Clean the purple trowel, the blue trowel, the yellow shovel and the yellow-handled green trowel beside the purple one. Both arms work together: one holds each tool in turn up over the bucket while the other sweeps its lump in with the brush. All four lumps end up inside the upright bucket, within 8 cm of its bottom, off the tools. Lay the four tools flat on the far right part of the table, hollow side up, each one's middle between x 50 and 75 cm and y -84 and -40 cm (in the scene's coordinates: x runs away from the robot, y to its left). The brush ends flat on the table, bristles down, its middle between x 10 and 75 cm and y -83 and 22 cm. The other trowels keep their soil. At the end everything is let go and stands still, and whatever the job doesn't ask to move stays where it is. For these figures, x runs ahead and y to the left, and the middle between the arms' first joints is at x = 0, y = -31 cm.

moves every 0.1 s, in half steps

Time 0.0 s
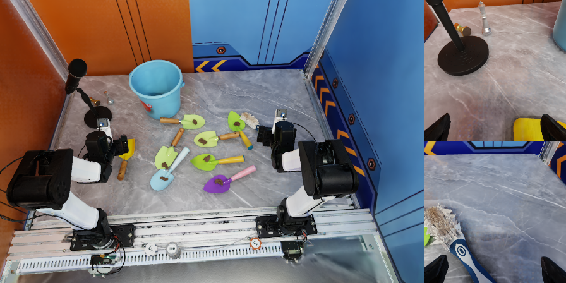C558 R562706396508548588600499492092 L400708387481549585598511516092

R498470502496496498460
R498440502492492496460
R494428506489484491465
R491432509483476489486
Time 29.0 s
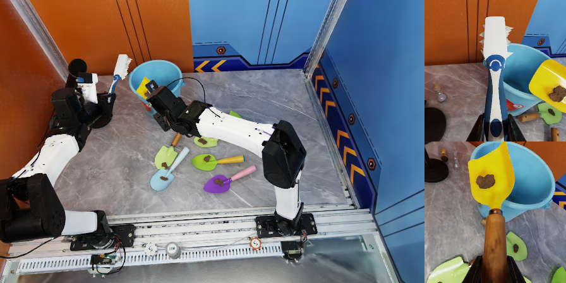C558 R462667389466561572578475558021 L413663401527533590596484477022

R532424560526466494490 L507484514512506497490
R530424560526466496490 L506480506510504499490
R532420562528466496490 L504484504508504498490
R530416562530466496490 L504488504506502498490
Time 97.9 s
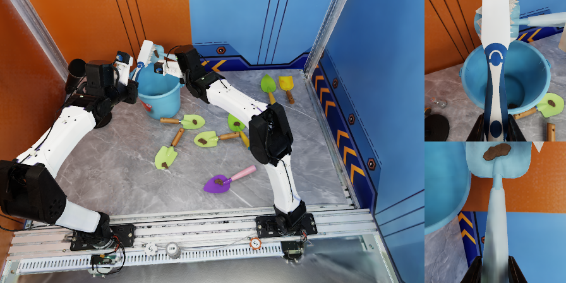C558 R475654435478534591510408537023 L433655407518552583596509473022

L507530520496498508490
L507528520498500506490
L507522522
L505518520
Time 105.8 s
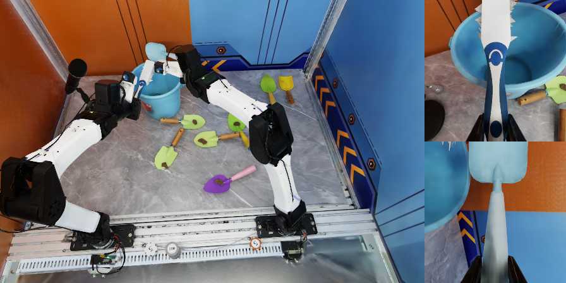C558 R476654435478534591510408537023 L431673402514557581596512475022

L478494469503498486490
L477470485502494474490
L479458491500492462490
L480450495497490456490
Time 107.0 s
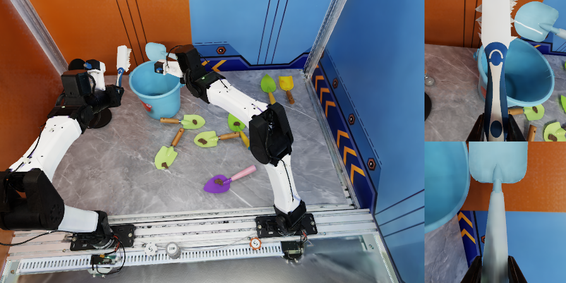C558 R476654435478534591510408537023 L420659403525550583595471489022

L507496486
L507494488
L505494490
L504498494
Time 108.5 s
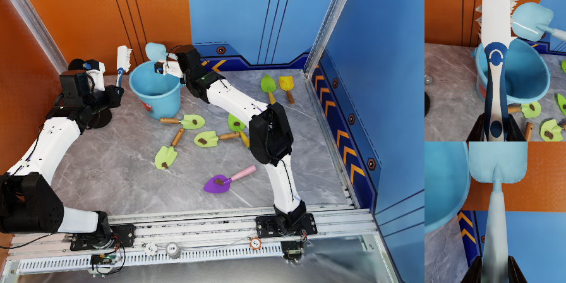C558 R476654435478534591510408537023 L421658401526550583595470488022

R551476483
R568464476498502502490
R583462487495508510490 L500498502490500501490
R587480493489512515490 L500492504482500503490
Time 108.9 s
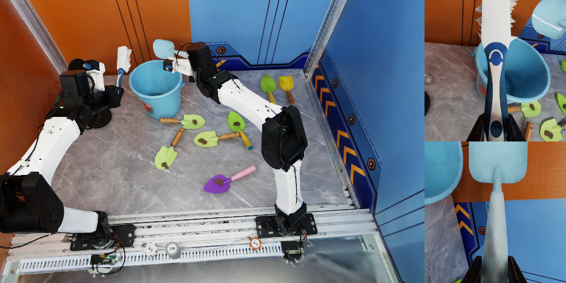C558 R486647431479533592513408536023 L421658401526551582595470489022

R582526501477516521490 L502484506474500504490
R576562507468518524490 L502482504472500506490
R568586510462522530490 L502496496476500507490
R566594510460524532490 L499512490480500507490
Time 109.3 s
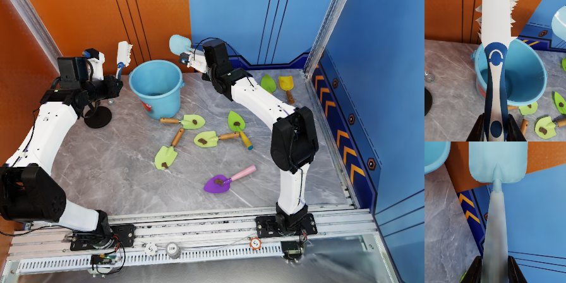C558 R499651433484540590529414543023 L421653403525558577595470491022

R564588508460528536490 L499522488486500505490
R566584508462530538490 L498516492490500503490
R566588506462530538490 L498506498496500504490
R566596506462532538490
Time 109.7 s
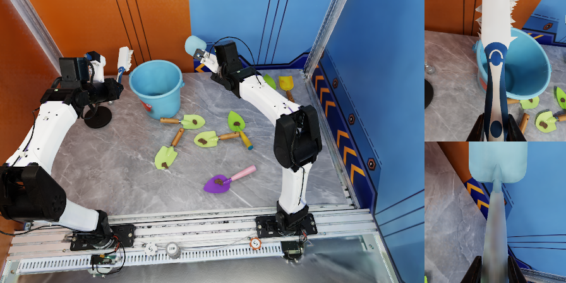C558 R510659435489550586550428548023 L421656402524562575595471493022

R564600504462532536490
R562600502462532536490
R560606502460534536490 L500496502
R560612502460534536490 L500496502
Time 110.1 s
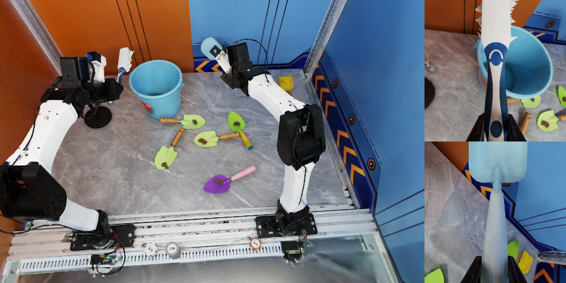C558 R520666436493558581570445545023 L421656402524563574596472493022

R560620500458536536490
R560630498458536534490
R558634496456536533490
R558634494458536534490
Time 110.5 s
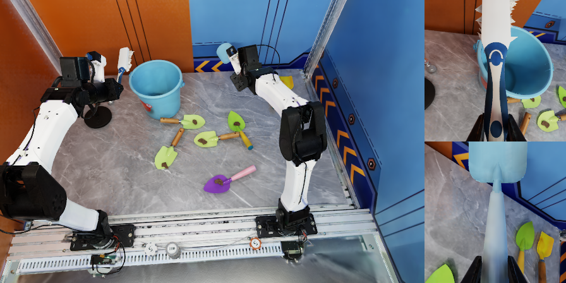C558 R530676436496566575586464537023 L421656402524563574596472493022

R557630491458538534490
R557628489458538534490
R555628487460538532490
R555628487460538532490
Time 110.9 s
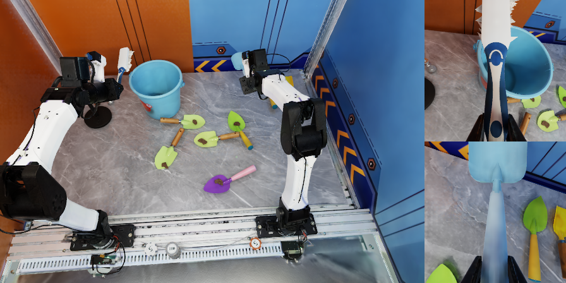C558 R540687437497574567596483523023 L421656402524563574596472493022

R547628487464534528490
R541628486466530524490
R523608483471520516490
R513600489477514513490
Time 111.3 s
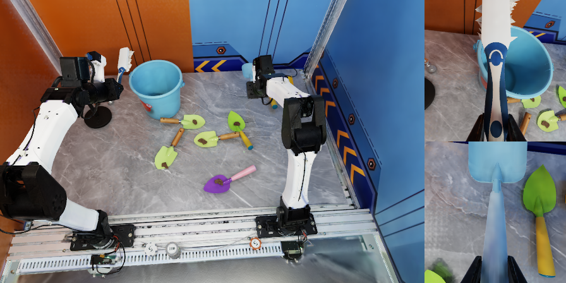C558 R546698436498580560599495510023 L421656402524563574596472493022

R506592492481508509490
R508592494484506507490
R510584493484504503490
R508580492484504501490
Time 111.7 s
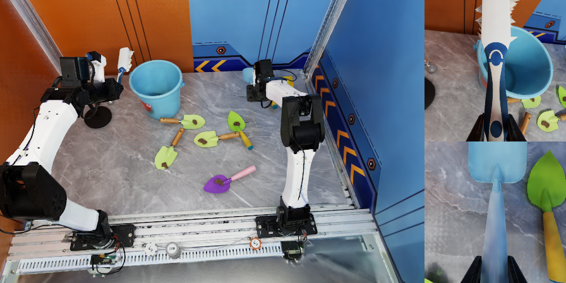C558 R546704436497581558600499507023 L421656402524563574596472493022

R506572494486502501490
R504572494488502501490
R504574492486502499490
R505576490486500499490
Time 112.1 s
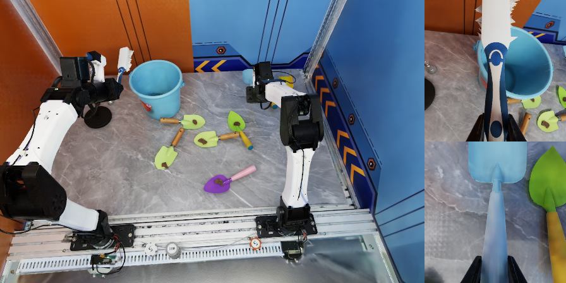C558 R546706437497581558600499506023 L421656402524563574596472493022

R506576492486500499490
R507574490486500499490
R507568490486500499490
R507562488486500499490
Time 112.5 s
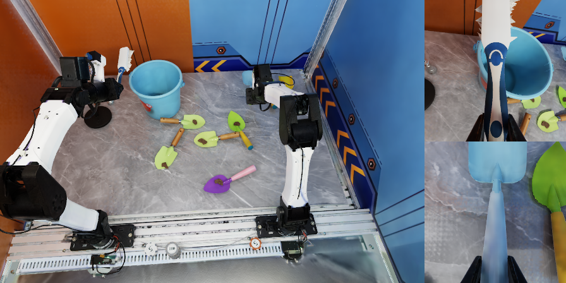C558 R546709438497581558600499506023 L421656402524563574596472493022

R507558488486500499490
R507558486486500499490
R507558486484500499490
R507558484484500499490
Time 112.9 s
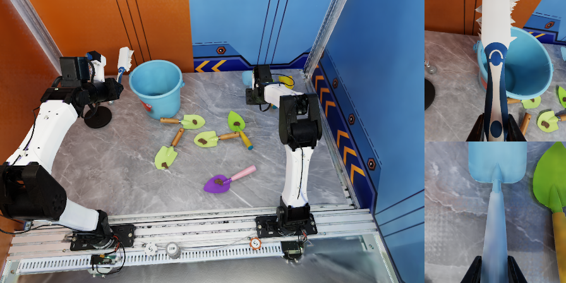C558 R546711438497582558600499506023 L421656402524563574596472493022

R507552486486500499490
R505532488490500499490
R500510492
R498502496
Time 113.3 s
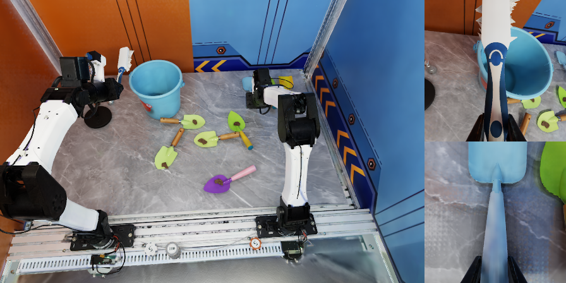C558 R547716437497584554600500506023 L421656402524563574596472493022

R500500496
R500500496
R500500496
R500500496
R500500496
R500500496
R500500496
R500500496
hold
R500502496498500500521
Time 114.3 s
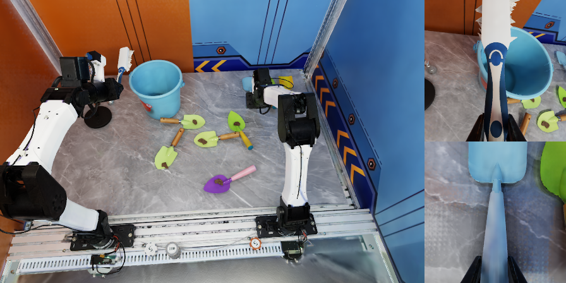C558 R547716436497584554600500506023 L421656402524563574596472493022

R500502496498500500521
R500500498498500500519
R498494508
R497492512506500500500
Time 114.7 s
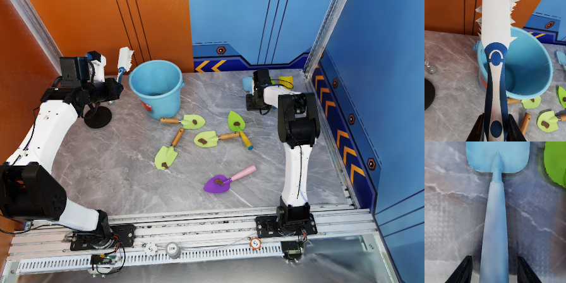C558 R547717434497586550600499506042 L421656402524563574596472493022

R497490514508500500500
R498452504508500500500
R498416492506500500500
R498396474504492498500
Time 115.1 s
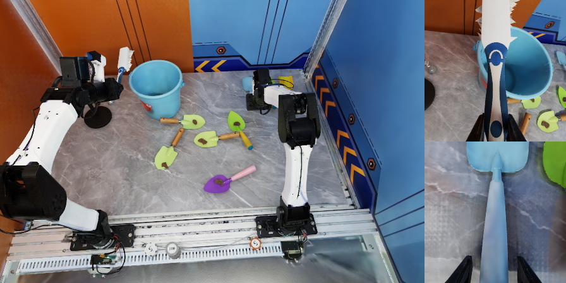C558 R547715433497587550600499506042 L421656402524563574596472493022

R496378464504484498500
R491394451504472496500
R490424439498462494500
R491460425492452492500
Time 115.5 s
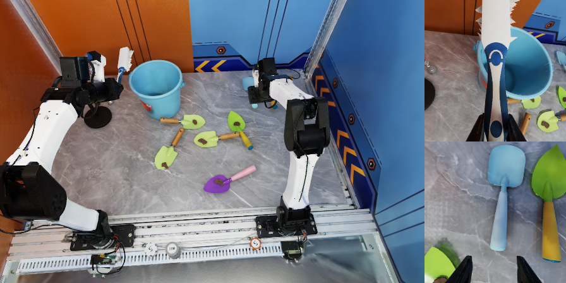C558 R546698429492584553598498518042 L421656402524563574596472493022

R491488411487446489500
R490500407487442489500
R486496407489440489500
R483492411491438491500
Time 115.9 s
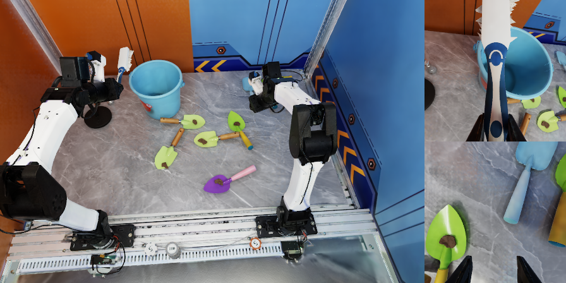C558 R545698417484588544590495543042 L421656402524563574596472493022

R483490411492438494500
R483492411492438494500
R484496407492438496500
R484496405492436496500
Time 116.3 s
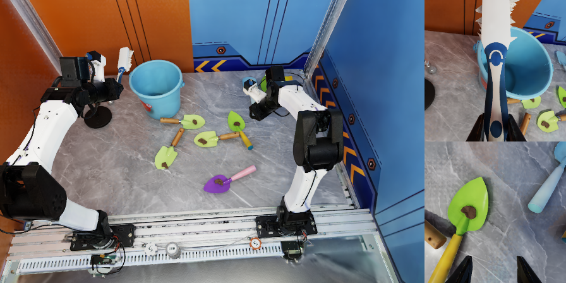C558 R543697406475590536575494566042 L421656402524563574596472493022

R484498403492436498500
R484498403492436498500
R482498401492436500500
R482498399492436500500
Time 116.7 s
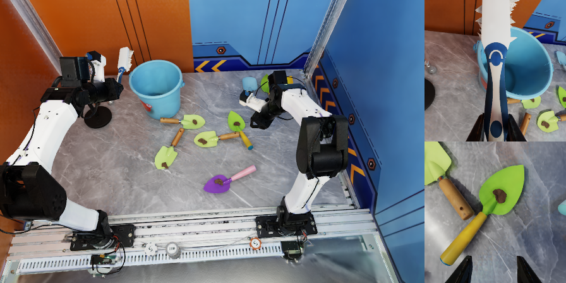C558 R541697395468591525552494585042 L421656402524563574596472493022

R484498397490436501500
R484498395490436501500
R484500395490436503500
R485502391490436503500
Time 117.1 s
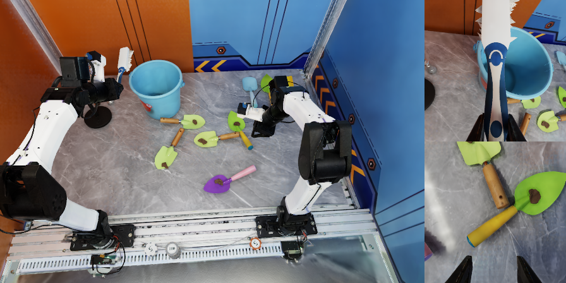C558 R540696384464592514525496597042 L421656402524563574596472493022

R483502391490436505500
R483504389490436505500
R481506389490436507500
R483510391490440507500
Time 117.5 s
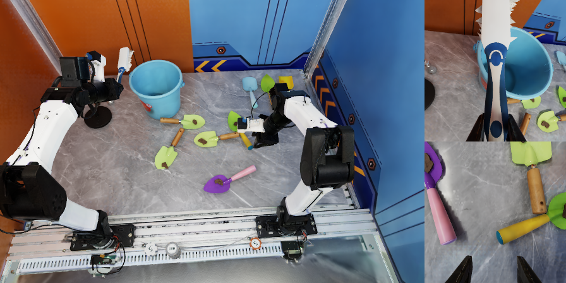C558 R539697372461592502498497600042 L421656402524563574596472493022

R480510399490444507500
R481510409490452507500
R485508421490460507500
R488508429490468507500
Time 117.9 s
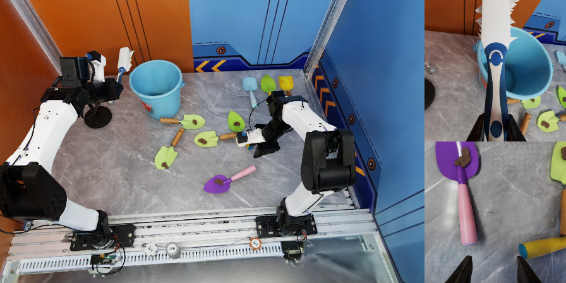C558 R537700364461592492477498597042 L421656402524563574596472493022

R490506435490472505500
R490504439490476505500
R489502443490478505500
R489502443490482505500
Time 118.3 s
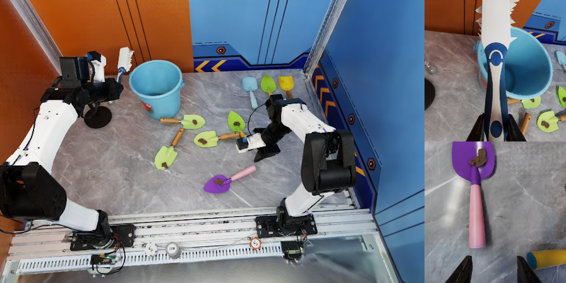C558 R537701361461592489467497594042 L421656402524563574596472493022

R489504443490482505500
R491502445490484505500
R493500453490488505500
R492498459488492503500
